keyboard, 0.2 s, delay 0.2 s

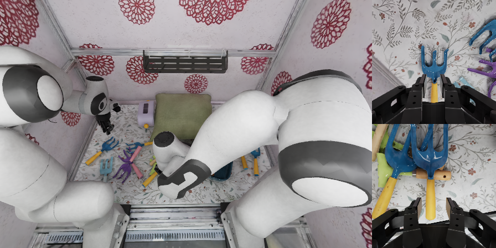R -67 768 291, 0 100 -1, 98 0 -21, 40. L -447 740 546, -17 97 -15, 82 5 -56, 23. Camera 868, 1 78 63, 100 -1 0

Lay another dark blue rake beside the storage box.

L> x1
